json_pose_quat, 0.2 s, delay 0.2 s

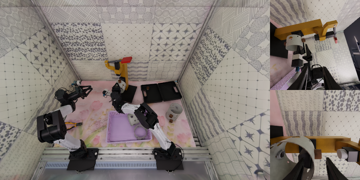R 490 93 204, 100 4 1, -1 1 100, 46. L 399 284 280, 56 -82 7, -19 -5 98, 32. Camera -118 -60 895, 63 -1 -78, 0 -100 1
{"right": {"position": [0.490, 0.093, 0.204], "rotation": [0.494, 0.484, 0.510, 0.511], "gripper": 0.046}, "left": {"position": [0.399, 0.284, 0.280], "rotation": [0.675, 0.668, 0.138, 0.281], "gripper": 0.032}}

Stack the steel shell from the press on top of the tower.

{"right": {"position": [0.492, 0.090, 0.202], "rotation": [0.499, 0.483, 0.511, 0.507]}, "left": {"rotation": [0.675, 0.668, 0.138, 0.280]}}
